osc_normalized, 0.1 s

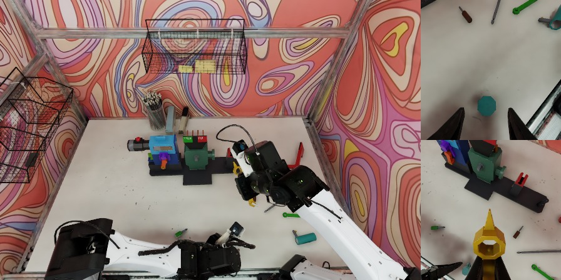R 236 -153 257, 53 30 -79, 49 -87 0, 13. L 106 -120 60, 51 -49 -71, -70 -71 -2, 50. Camera -129 -56 880, 64 0 -77, -1 -100 0

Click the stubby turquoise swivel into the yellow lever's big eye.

[0.000, 0.000, 0.000, 0.000, 0.000, 0.000, 1.00, 0.008, -0.004, -0.017, 0.010, 0.000, 0.005, 0.17]
